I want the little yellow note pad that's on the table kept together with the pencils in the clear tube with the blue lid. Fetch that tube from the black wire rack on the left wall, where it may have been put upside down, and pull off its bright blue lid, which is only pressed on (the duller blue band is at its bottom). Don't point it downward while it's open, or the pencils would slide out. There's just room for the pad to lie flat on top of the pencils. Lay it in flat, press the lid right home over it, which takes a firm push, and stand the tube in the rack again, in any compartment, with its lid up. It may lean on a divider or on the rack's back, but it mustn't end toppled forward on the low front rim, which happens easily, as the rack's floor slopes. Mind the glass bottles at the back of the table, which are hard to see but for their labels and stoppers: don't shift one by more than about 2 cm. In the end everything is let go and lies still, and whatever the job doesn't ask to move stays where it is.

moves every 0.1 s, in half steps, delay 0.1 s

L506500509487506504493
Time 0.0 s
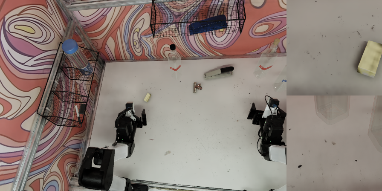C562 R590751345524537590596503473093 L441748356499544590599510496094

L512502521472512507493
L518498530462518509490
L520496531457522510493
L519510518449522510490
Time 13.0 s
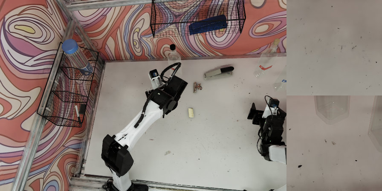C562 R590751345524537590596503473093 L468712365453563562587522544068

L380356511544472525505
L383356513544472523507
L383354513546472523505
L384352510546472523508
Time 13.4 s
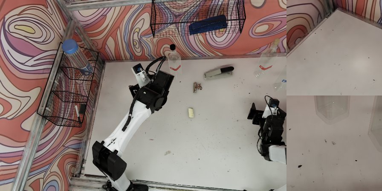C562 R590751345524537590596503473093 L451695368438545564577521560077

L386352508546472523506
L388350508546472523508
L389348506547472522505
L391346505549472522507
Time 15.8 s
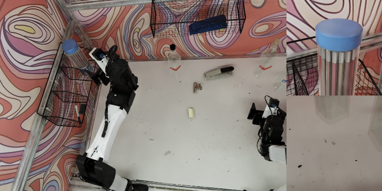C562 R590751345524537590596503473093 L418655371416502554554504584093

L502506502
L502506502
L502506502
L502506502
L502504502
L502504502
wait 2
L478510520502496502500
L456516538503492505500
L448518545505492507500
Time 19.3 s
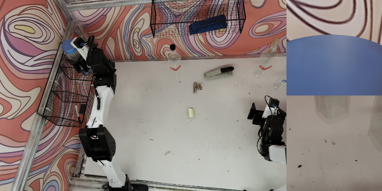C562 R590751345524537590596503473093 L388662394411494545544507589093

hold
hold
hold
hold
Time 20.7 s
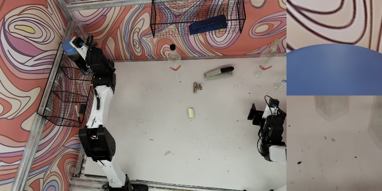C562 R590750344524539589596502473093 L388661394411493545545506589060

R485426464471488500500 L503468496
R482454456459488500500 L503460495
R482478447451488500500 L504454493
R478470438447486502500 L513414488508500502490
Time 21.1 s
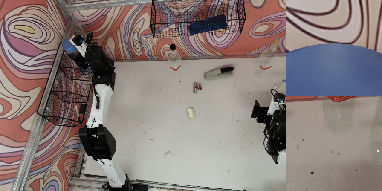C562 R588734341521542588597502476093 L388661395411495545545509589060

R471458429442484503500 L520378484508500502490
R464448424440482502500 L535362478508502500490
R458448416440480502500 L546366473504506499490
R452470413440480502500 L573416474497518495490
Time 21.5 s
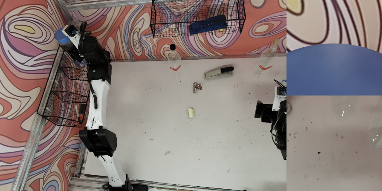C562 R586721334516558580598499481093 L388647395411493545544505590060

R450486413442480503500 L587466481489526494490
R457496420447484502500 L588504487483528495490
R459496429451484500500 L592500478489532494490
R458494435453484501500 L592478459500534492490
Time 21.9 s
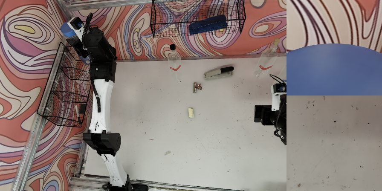C562 R579710324509575566599497490093 L402641395416499554554510584060

R458488436455486501500 L591456445508534489490
R457482438457486502500 L588450438515534489490
R458482436459488502500 L585460440516532489490
R460482435459490502500 L585478443514530491490
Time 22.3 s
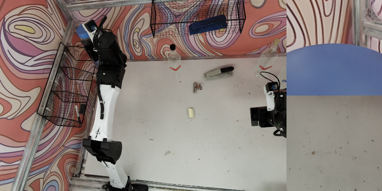C562 R574706319505584554600496498093 L415644393425504566566513574060

R472492446467494502500 L583490451516528491490
R486502458475498501500 L581492453520526492490
R494510466482500500500 L577488452522526490490
R496508477487500502500 L552466455526518491490
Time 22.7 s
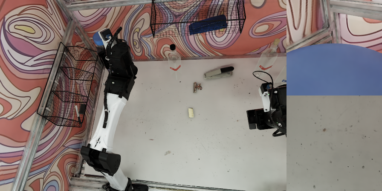C562 R570702313502590543600496503093 L430651388436509576576515563060

R494504487491500502500 L550458453529518489490
R495500493 L553458449529518487490
R496500497 L566470446527522489490
R496498499 L552462453527518489490
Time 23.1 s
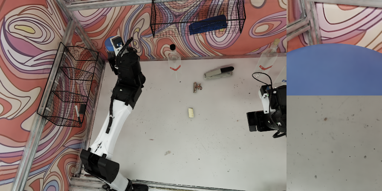C562 R570703311502592538600497503093 L441658384445510583583515553060

R498500500 L552466455525518487490
L552470455525518487490
L561478449525520487490
L550468455525518487490
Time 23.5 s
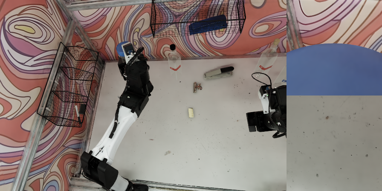C562 R569703310501593538600497503093 L452664381454510588588515545060

L549466457525518487490
L551466457525518485490
L561474451523520486490
L549466457521516486490
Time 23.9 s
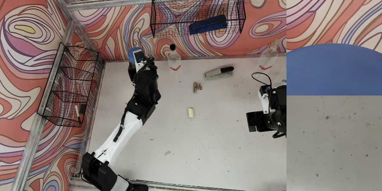C562 R569703310501593538600497503093 L462670377463510592592514536060

L549468459521516486490
L547470458522518484490
L558482454522520484490
L547474458520518484490
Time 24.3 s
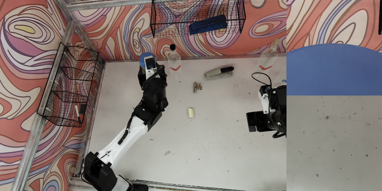C562 R569703310501593538600497503093 L472676373472510595595514527060

L549470461522518484490
L551470461522518482490
L561480459520522482490
L550476463518518483490
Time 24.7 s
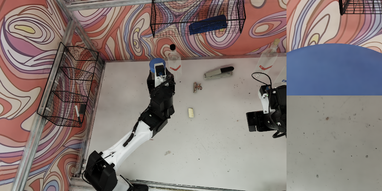C562 R569702311501593538600497503093 L481680370480510597597513519060

L552480465518518483490
L555486468518518483490
L568500465515522485490
L556498472513518486490
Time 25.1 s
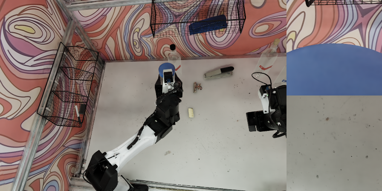C562 R569702311501592538600497503093 L491684365491508599599511508060

L559502471513518486490
L560502467513518486490
L569506461513522484490
L556498466511518486490
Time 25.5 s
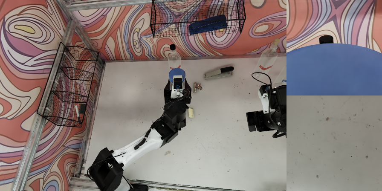C562 R569702311501592538600497503093 L501690361500508600599511499060

L554498466511518486490
L554498462511518484490
L564504454511520484490
L553500462511518486490
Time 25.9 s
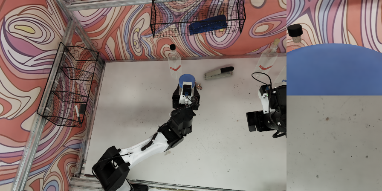C562 R569703311501592538600497503093 L510696356509509599599511490060

L551500459511516484490
L549496457512516482490
L557502448512518482490
L546494454509516484490
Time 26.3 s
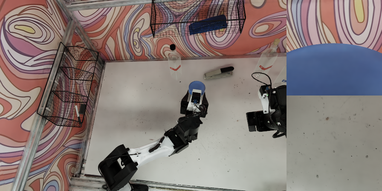C562 R569703311501593538600497503093 L518701351517509598598511482060

L542494453509514484490
L542492451509514484490
L552500443510516482490
L543498449509514484490
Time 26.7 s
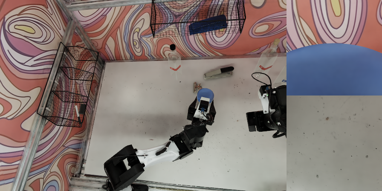C562 R569703311501593538600497503093 L528707343526508596596510473060

L539500449507512485490
L537496446507512483490
L545498440508514481490
L537494446507512483490
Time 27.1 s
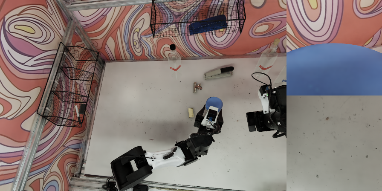C562 R569703311501593538600497503093 L536713335534509594593510465060

L537498446507512483490
L535496446507510483490
L542500441505512483490
L535494448505510483490
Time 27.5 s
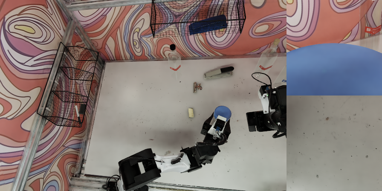C562 R569703311501592538600497503093 L543719327541509591590510458060

L529492457505508483490
L521486467506506479490
L520484471506504479490
L515476476506502479490
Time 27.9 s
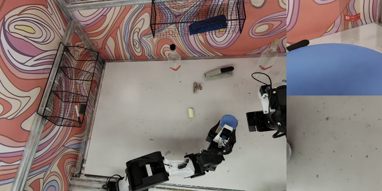C562 R569703311501592538600497503093 L548725320546510588587512453060

L507474483506502479490
L502472492506498479490
L499478494506498481490
L499478494505498483490
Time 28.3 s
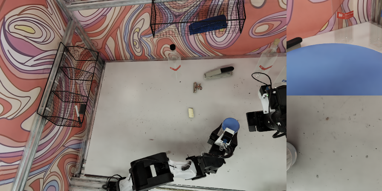C562 R569703311501592538600497503093 L550728318548508587587510451060

L497484493503498486490
L497490493502498488490
L497496493502500488490
L497502493502500488490
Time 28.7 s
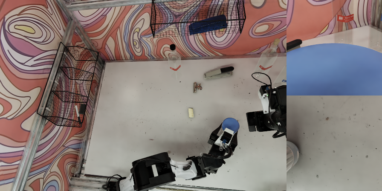C562 R569703311501592538600497503093 L550728318548506588587508452060

L497504493502500490490
L498504491501500494490
L495504493
L496504491
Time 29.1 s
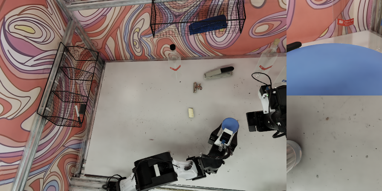C562 R569703311501592538600497503093 L550728319548504588588505452060

L496504491
L495504493
L498504491
L497504493
L499504494
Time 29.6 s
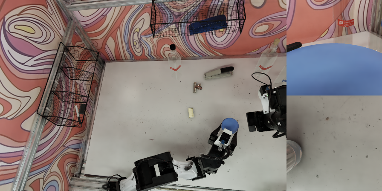C562 R569703311501592538600497503093 L550728318547503588588505452060

L499504494
L501504496
hold
hold
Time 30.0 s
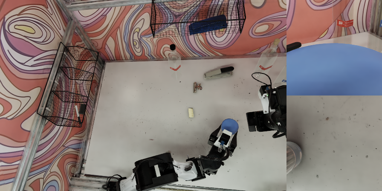C562 R569703311501592538600497503093 L550728318548503588588504452060

hold
L500504500500500502515
L500502500500500502515
L500502500500500502512
L499502504
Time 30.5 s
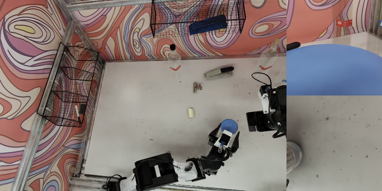C562 R569703311501592538600497503093 L550728317548503588588504452074

L497502504
L497502504
L497524504
L497546504
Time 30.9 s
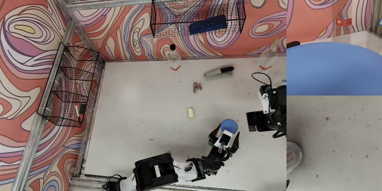C562 R569703311501592538600497503093 L550728317548503588588505452074

L497564504
L497566504
R472502488496500499500 L499550504502500492500
R445504477492500498500 L500538502502500488500
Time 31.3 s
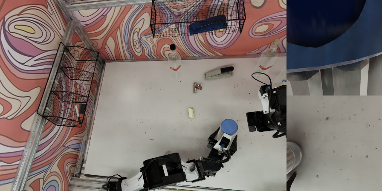C562 R569703311501592538600498503093 L550742317548507588587509452074

R440504474492500498495 L502516502503500486500
R443506470490504498494 L504496503505500485500
R451506472491510496500 L505478505505500485500
R450506474491508496500 L505472505505500485500
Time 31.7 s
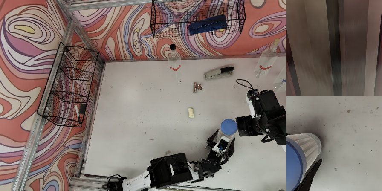C562 R558703306498594535600499507088 L549749317548507588587509452074

R470504486493510496500 L505474505504500489500
R479502492493510495500 L505476503502500490500
R481500492495510495500 L505480503502498492500
R475500491495506495500 L505482503502498492500
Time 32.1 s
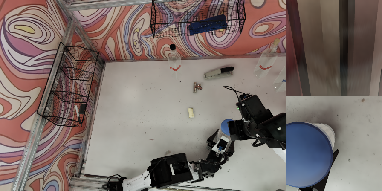C562 R552704303499595532600499506088 L549748317548505588587507452074

R477500491495506495500 L505484503501500494500
R483500495495506495500 L502488502
R487500495497506495500 L500494500
R489500496497504495500 L500496502
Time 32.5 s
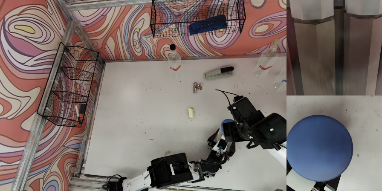C562 R547704301499595530600499505088 L550746317548504588588505452074

R489500496497504493500 L500496502
R486500497497504493500 L500496502
R492500500497504493500 L500496502
R498500502499504496500
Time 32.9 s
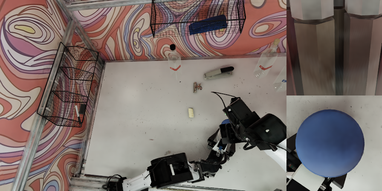C562 R545704300499596529600499505088 L550746317548504588588505452074

R504498503499504496500
R504498503
R504498503
R504498503
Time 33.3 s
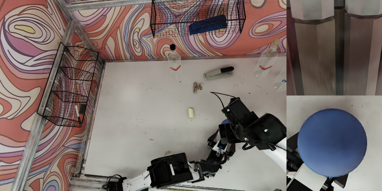C562 R545704300500596528600499504088 L550746317548504588588505452074

R504500503
R502500502
hold
hold
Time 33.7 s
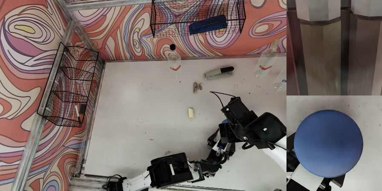C562 R545704300502596528600497503088 L549746317548504588588505452074

hold
hold
hold
hold
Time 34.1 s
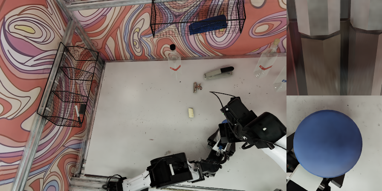C562 R545704300502596528600497503088 L549745317548504588588505452074

hold
R496520522
R492538541
R492538541
R491546545
R491542545
R493540544
